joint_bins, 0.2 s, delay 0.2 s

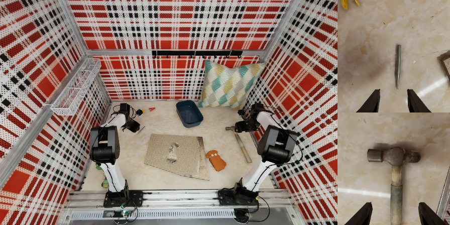R joints -21 110 84 -52 -7 -27, 388 -432 87, 23 3 -97, 12 -99 0, 61. L joints 3 109 75 -37 13 36, 424 292 70, 33 -19 -92, -56 -83 -3, 35. Camera -123 75 884, 64 -1 -76, -1 -100 1

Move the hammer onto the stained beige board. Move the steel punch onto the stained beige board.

128 128 128 128 128 128 176 128 128 128 128 128 128 100
